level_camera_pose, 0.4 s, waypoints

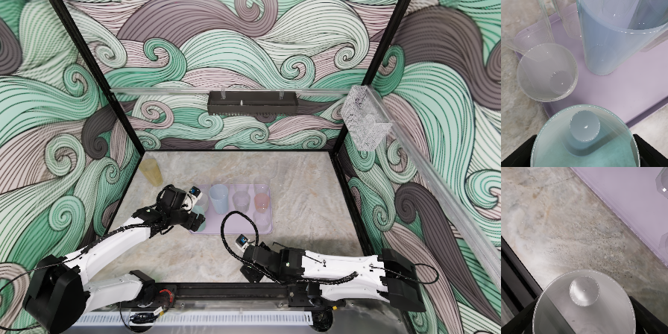R 0 792 231, -44 82 36, 64 1 76, 81. L -227 768 400, 29 82 49, 87 0 -50, 83. Camera 879, 0 76 65, 100 0 0
R500698308456582536564501576081 L443692350529582549587500450083

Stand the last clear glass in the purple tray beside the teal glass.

R500697308456582537565500576068 L442688349529582549587500450097
